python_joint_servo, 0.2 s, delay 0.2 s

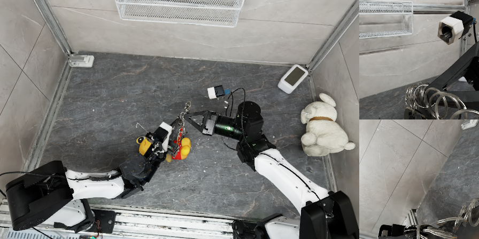R joints 26 81 45 25 -49 50, 301 -20 264, 25 96 -11, 50 -23 -84, 1. L joints -57 86 26 70 -30 11, 284 18 248, 88 -45 15, -44 -89 -8, 2. Camera -47 -12 924, 46 2 -89, 8 -100 1
right.servo_j([0.457, 1.405, 0.793, 0.437, -0.857, 0.867])
right.gripper.move(0.001)
left.servo_j([-1.003, 1.494, 0.459, 1.230, -0.521, 0.187])
left.gripper.move(0.002)

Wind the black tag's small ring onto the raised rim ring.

right.servo_j([0.434, 1.474, 0.752, 0.627, -0.960, 1.211])
right.gripper.move(0.000)
left.servo_j([-1.003, 1.494, 0.459, 1.230, -0.522, 0.187])
left.gripper.move(0.000)
